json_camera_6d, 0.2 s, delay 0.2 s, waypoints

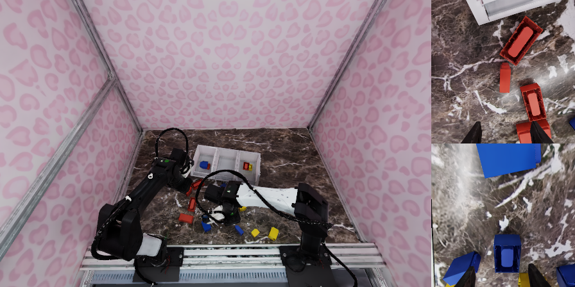R 57 332 803, 0 66 75, -28 -72 63, 52. L -152 207 844, 10 51 85, 90 31 -29, 47. Camera 889, -1 -64 -77
{"right": {"position": [0.057, 0.332, 0.803], "rotation": [-0.959, 0.213, -0.187, -0.283, -0.719, 0.635], "gripper": 0.052}, "left": {"position": [-0.152, 0.207, 0.844], "rotation": [0.413, -0.804, 0.428, 0.905, 0.309, -0.294], "gripper": 0.047}}

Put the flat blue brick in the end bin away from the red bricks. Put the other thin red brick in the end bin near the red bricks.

{"right": {"position": [0.060, 0.327, 0.808], "rotation": [-0.962, 0.218, -0.166, -0.274, -0.739, 0.616], "gripper": 0.051}, "left": {"position": [-0.150, 0.228, 0.892], "rotation": [0.462, -0.822, 0.334, 0.877, 0.367, -0.311], "gripper": 0.035}}
